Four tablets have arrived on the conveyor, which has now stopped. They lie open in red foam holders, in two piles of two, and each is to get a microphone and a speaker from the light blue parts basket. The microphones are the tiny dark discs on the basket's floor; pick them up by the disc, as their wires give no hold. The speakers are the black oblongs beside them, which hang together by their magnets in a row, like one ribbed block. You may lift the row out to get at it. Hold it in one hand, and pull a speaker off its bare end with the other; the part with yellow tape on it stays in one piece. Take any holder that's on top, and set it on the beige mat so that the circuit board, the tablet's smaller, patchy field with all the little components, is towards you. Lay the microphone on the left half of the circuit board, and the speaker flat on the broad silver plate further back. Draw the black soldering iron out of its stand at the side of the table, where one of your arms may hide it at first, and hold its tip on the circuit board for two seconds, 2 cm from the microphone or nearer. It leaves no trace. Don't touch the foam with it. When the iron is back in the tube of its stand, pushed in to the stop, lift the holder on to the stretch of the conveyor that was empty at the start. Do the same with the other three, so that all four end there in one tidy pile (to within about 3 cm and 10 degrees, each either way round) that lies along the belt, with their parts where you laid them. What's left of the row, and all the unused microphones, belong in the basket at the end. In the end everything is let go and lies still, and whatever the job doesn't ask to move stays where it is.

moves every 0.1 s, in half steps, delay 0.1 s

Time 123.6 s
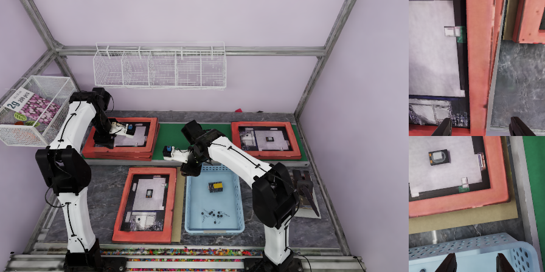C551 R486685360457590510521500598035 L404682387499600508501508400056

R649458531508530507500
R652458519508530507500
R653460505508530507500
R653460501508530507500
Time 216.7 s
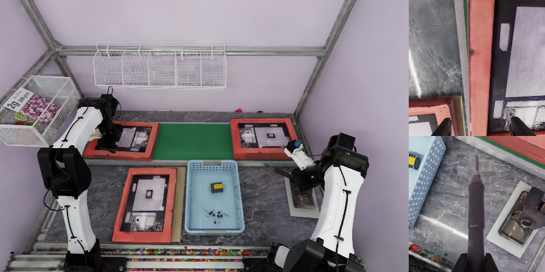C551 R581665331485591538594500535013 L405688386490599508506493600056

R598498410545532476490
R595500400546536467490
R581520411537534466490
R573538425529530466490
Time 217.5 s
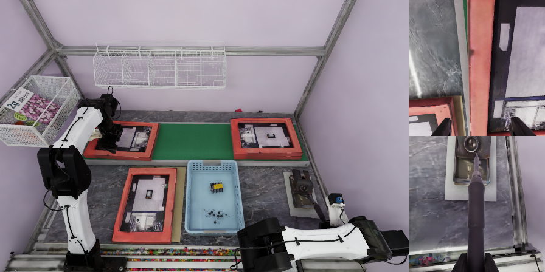C551 R599685303514584552599488494013 L405688386490599508506493600056

R507502532514498497490
R489510533514498508490
R492502528512498507490
R500488523513500501490
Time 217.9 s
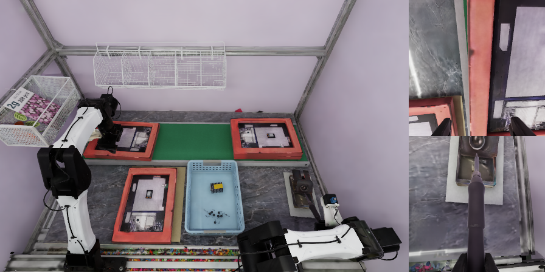C551 R598690305509584553600492496013 L405688386490599508506493600056

R509478520514502497490
R509474520513502494490
R509474520513502494490
R508474519513500494490
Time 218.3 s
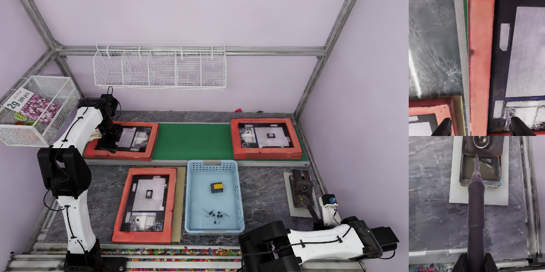C551 R598690305509584553600493495013 L405688386490599508506493600056

R508476514510500495490
R508482510508500495490
R508484507505500496490
R507488504
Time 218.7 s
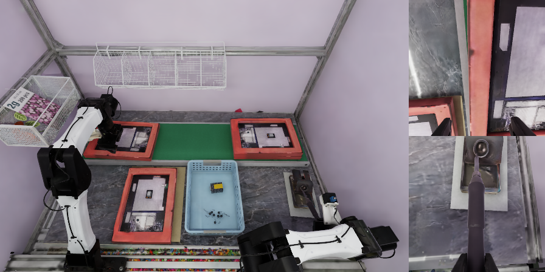C551 R598688307509582557600493495013 L405688386490599508506493600056

R508490502
R504496500
hold
hold
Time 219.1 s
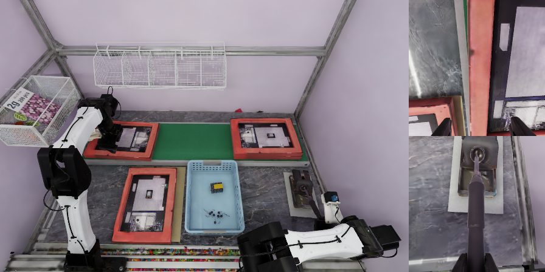C551 R599687308511581558599491494013 L405688386490599508506493600056

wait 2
R501506498
R501510498
R501510498
R499508497
R498508496
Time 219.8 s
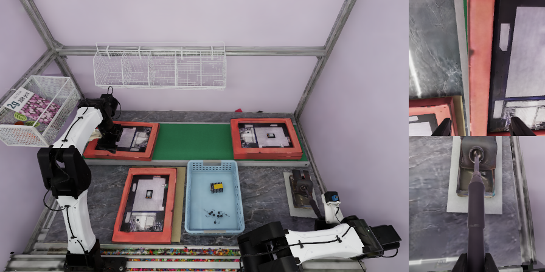C551 R599687308511581558599490494013 L405688386490599508506493600056

R498510496
R498510496
R497508498
R497508498
R497508498
R497508498
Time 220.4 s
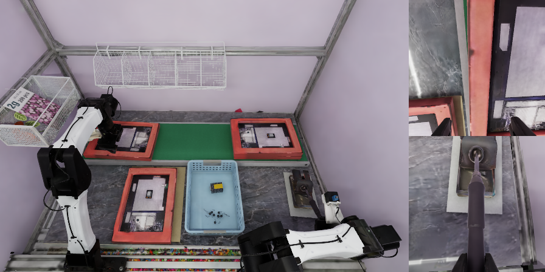C551 R599687308511581558599491495013 L405688386490599508506493600056

R498504499
hold
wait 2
R505502503499502497490
R511504509499504497490
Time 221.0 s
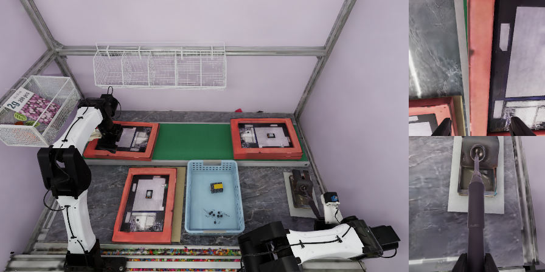C551 R599688308511581558599491495013 L405688386490599508506493600056

R506508513
R501508514499500502490
R500506507
R502502504
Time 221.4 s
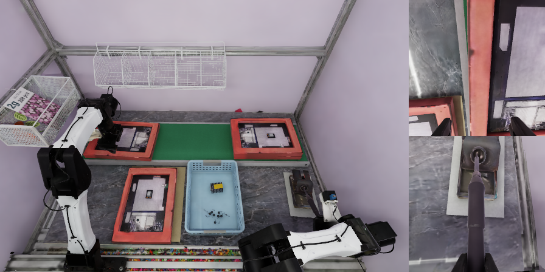C551 R599689310510581558599490496013 L405688386490599508506493600056

hold
hold
hold
hold
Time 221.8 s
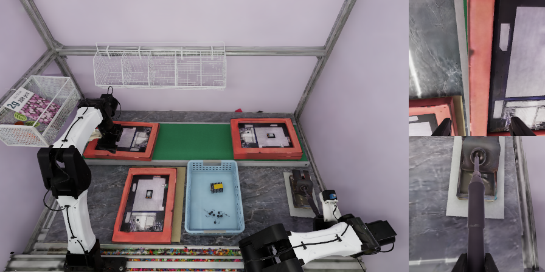C551 R599689310510581558599490496013 L405688386490599508506493600056

R510504511498508499490
R520506521499512497490
R522510534499512497490
R523510539500512496490
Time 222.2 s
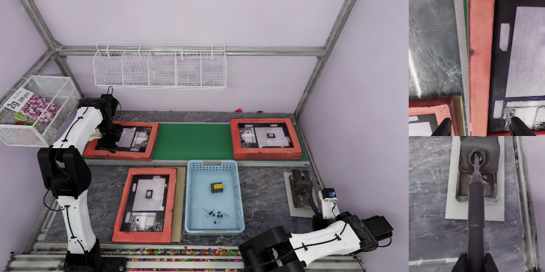C551 R600690312511581557599491495013 L405688386490599508506493600056

R519512542500510496490
R518512544500508496490
R518512541500506496490
R516510540500504496490
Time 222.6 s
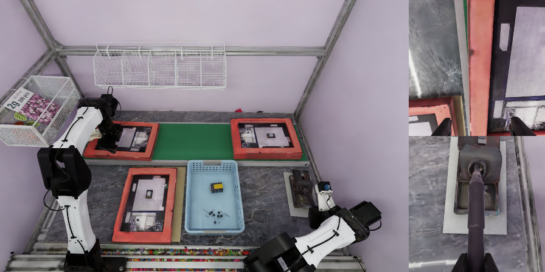C551 R600693320511582556599491495013 L405688386490599508506493600056

R513510529
R510508522502502497490
R507508516501502498490
R504506512500500500490
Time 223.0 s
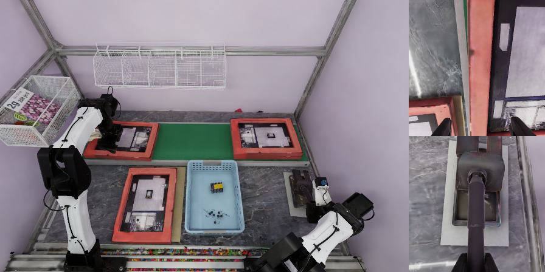C551 R600695324511582556599491494013 L405688386490599508506493600056

R504504509
R502502504
R502502504
R502502504
